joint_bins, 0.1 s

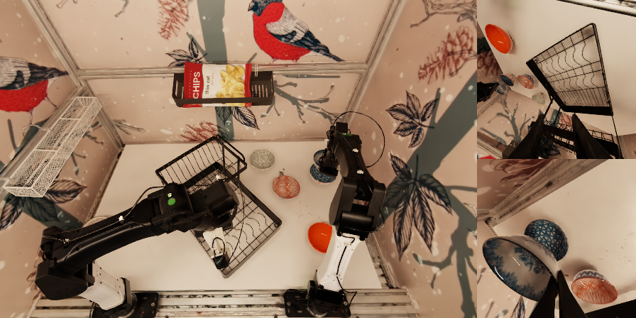R joints -13 117 103 -59 2 99, 448 -416 136, 27 -10 -96, -89 36 -29, 5. L joints -67 92 98 -72 -11 103, 173 -17 262, 32 -28 -91, -16 93 -34, 39. Camera -107 -75 882, 64 1 -77, 0 -100 -2

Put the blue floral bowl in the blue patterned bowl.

128 128 127 129 128 128 0 128 128 128 128 128 128 108
